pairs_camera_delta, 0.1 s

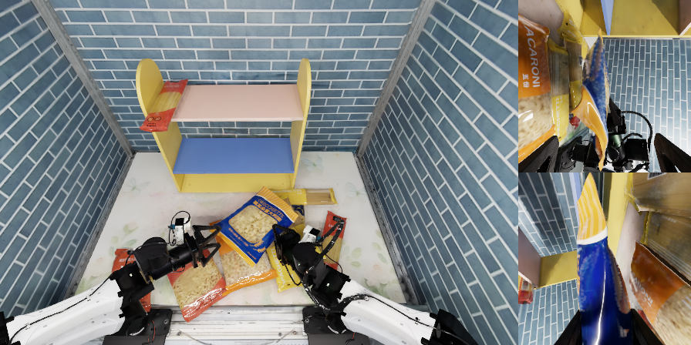R 55 194 782, -47 -46 76, 7 83 55, 39. L -129 199 724, 81 -31 50, 14 -73 -67, 91. Camera 881, 0 -64 -77

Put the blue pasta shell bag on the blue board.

R: position x=+7 y=-18 z=-10 rotation rx=+3.7 ry=-0.3 rz=+5.4 grip=-39 | L: position x=+1 y=-7 z=-6 rotation rx=+1.8 ry=+1.3 rz=-1.9 grip=+1
